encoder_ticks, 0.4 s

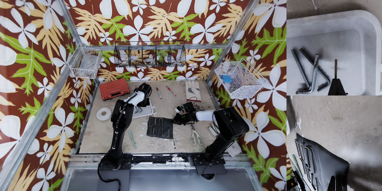R joints 14 99 39 -8 -40 32, 274 -120 17, 12 68 -72, -12 -71 -69, 0. L joints -27 126 98 -50 -5 -29, 423 104 46, 22 -1 -98, 1 -100 2, 2. Camera -118 114 892, 61 -1 -79, -5 -100 -2
2210,3176,2495,1963,1593,2413,0,1739,3478,3161,1481,1995,1723,2

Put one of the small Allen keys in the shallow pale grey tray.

2212,3207,2499,1951,1629,2405,0,1739,3475,3156,1487,1990,1721,0
